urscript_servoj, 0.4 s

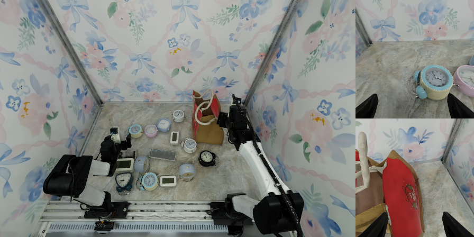R joints 6 70 62 -24 13 11, 386 -304 274, 85 -13 -51, -19 -98 -5, 74. L joints -3 89 16 58 -4 2, 376 298 105, 96 3 -27, 2 -100 -4, 92. Camera -120 -42 884, 63 0 -78, 0 -100 0
servoj([0.1064, 1.2168, 1.0891, -0.4208, 0.2243, 0.1892]) # right
rq_move(50) # right
servoj([-0.0507, 1.5492, 0.2728, 1.0169, -0.0774, 0.0306]) # left
rq_move(0) # left

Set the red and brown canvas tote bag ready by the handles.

servoj([0.0642, 1.6213, 1.6261, -0.7557, 0.0779, 0.0330]) # right
rq_move(178) # right
